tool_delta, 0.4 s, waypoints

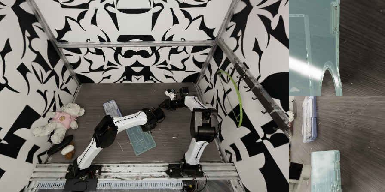R 123 755 507, -81 55 19, 58 77 27, 33. L 24 853 385, -2 98 18, 90 -6 44, 17. Camera 889, 0 78 62, 100 0 0

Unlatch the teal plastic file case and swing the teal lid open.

R500501500500500500499 L498500513500499500501
